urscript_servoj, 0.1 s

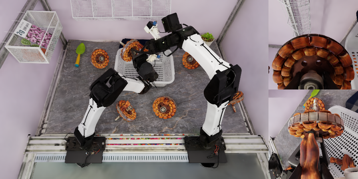R joints 26 110 110 -50 -34 6, 401 -2 267, 22 74 -63, 60 -61 -51, 25. L joints -49 127 75 76 -82 112, 432 57 219, 84 54 6, 7 0 -100, 31. Camera -189 42 872, 51 1 -86, 0 -100 -2
servoj([0.4616, 1.9236, 1.9273, -0.8798, -0.6008, 0.1053]) # right
rq_move(182) # right
servoj([-0.8612, 2.2096, 1.3104, 1.3265, -1.4225, 1.9503]) # left
rq_move(166) # left

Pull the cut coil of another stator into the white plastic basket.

servoj([0.4211, 1.8756, 1.9723, -0.9920, -0.6268, 0.0618]) # right
rq_move(202) # right
servoj([-0.8331, 2.1964, 1.2823, 1.3284, -1.4081, 1.9427]) # left
rq_move(255) # left
